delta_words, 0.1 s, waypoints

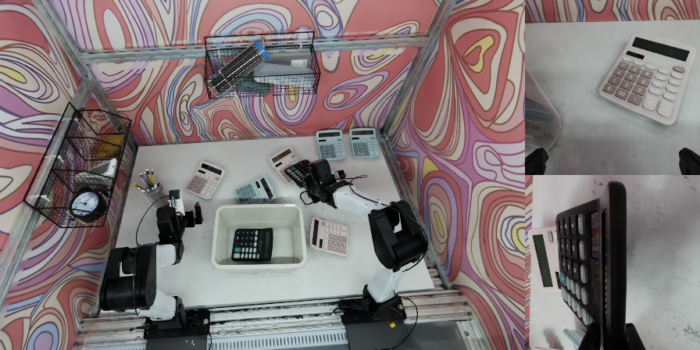R 152 912 572, -18 77 61, 38 63 -68, 14. L -312 917 491, -5 44 90, 100 2 5, 95. Camera 997, -2 83 56, 100 2 0

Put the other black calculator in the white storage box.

R up 4 away 3 tipaway 1 cw 1 close 14 L right 0
